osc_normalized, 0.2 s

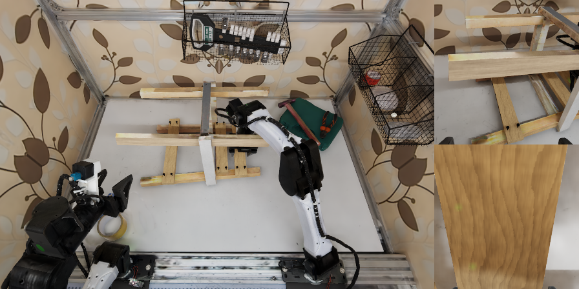R 401 -83 60, -1 5 -100, 4 -100 -6, 56. L 170 260 315, 93 -25 -28, -24 -97 7, 67. Camera -98 -1 873, 55 1 -83, 2 -100 0

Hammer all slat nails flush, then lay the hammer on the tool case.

[-0.002, 0.001, 0.003, 0.000, 0.000, 0.000, -0.23, 0.000, 0.000, 0.000, 0.000, 0.000, 0.000, -0.47]
